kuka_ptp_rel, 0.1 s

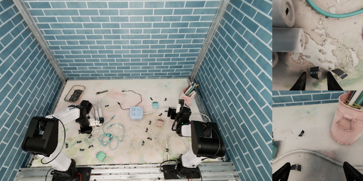R joints -7 90 21 41 -1 1, 377 -348 63, 88 -10 -46, -12 -99 -1, 92. L joints -9 96 53 -47 0 62, 257 260 14, -2 0 -100, -95 -31 1, 37. Camera -133 -47 881, 65 -2 -76, -3 -100 0

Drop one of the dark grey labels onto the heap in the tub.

L: PTP_REL {A1 0.04, A2 0.13, A3 0.04, A4 -0.21, A5 0.10, A6 -0.08}
L: GRIP(35.9)
